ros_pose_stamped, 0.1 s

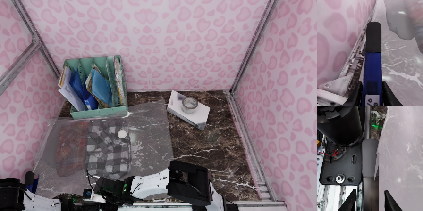R 48 190 30, -2 63 -78, 100 2 -1, 40. L 63 533 25, 81 19 -55, 24 -97 2, 33. Camera -125 -60 889, 64 0 -77, -1 -100 -1
right_pose: {position: {x: 0.0484, y: 0.1898, z: 0.0303}, orientation: {x: -0.660, y: -0.673, z: -0.231, w: 0.240}}
right_gripper: {position: 0.0405}
left_pose: {position: {x: 0.0629, y: 0.5328, z: 0.0251}, orientation: {x: -0.873, y: -0.113, z: -0.472, w: 0.051}}
left_gripper: {position: 0.0326}

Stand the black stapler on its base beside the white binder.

right_pose: {position: {x: 0.0485, y: 0.1898, z: 0.0304}, orientation: {x: -0.660, y: -0.673, z: -0.231, w: 0.240}}
right_gripper: {position: 0.0362}
left_pose: {position: {x: 0.0627, y: 0.5331, z: 0.0251}, orientation: {x: -0.873, y: -0.113, z: -0.472, w: 0.051}}
left_gripper: {position: 0.0000}
